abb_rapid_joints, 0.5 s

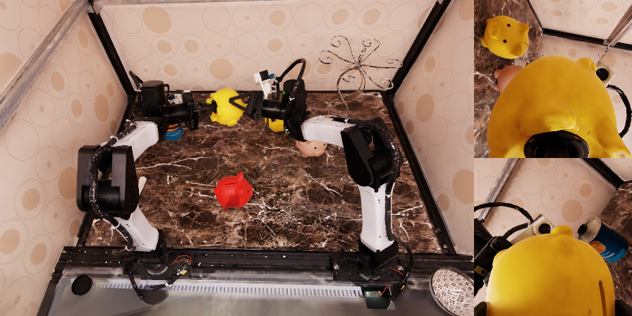R joints 34 120 81 36 -48 53, 438 78 232, 24 97 -3, 54 -16 -83, 90. L joints -1 94 61 7 60 -77, 417 154 239, 45 -87 -21, 23 -12 97, 0. Camera -186 43 841, 56 4 -82, 3 -100 -3
T_ROB_R: MoveAbsJ [33.7,120.1,81.2,36.1,-47.6,53.4], vmax, fine, tool0;
T_ROB_R: g_MoveTo 89.8;
T_ROB_L: MoveAbsJ [-1.4,93.6,61.5,7.1,59.6,-76.6], vmax, fine, tool0;
T_ROB_L: g_MoveTo 0.5;

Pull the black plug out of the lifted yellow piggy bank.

T_ROB_R: MoveAbsJ [33.1,120.1,81.4,35.6,-47.5,53.3], vmax, fine, tool0;
T_ROB_R: g_MoveTo 43.3;
T_ROB_L: MoveAbsJ [2.3,90.2,60.2,2.8,61.8,-72.8], vmax, fine, tool0;
T_ROB_L: g_MoveTo 0.0;
